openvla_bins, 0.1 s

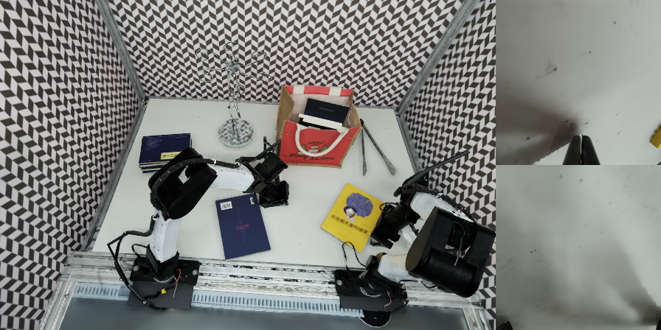R 426 217 878, -8 55 83, -60 64 -48, 84. L 129 131 933, 58 46 67, 82 -30 -49, 0. Camera 867, 0 -55 -83

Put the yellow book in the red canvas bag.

128 128 128 128 128 128 231 128 128 128 128 128 128 0
